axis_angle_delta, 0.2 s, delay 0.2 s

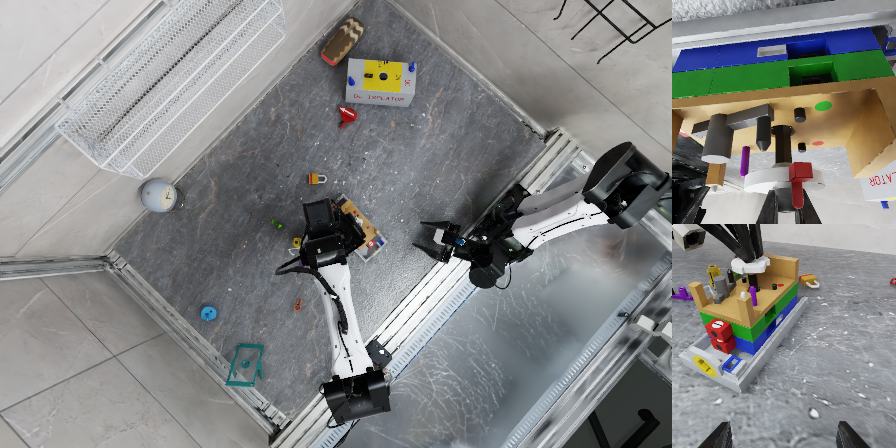R 145 -90 72, 87 37 -32, 39 -92 0, 60. L 297 15 117, -9 -50 -86, 98 -18 0, 11. Camera 289 91 928, 5 -5 -100, -73 -68 0

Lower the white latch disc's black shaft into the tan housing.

right rotation: 0.88 -0.10 -0.47 0.1; gripper: 6.0
left position: -0.1 0.0 -0.5; rotation: -0.27 0.95 -0.18 0.1; gripper: 0.0
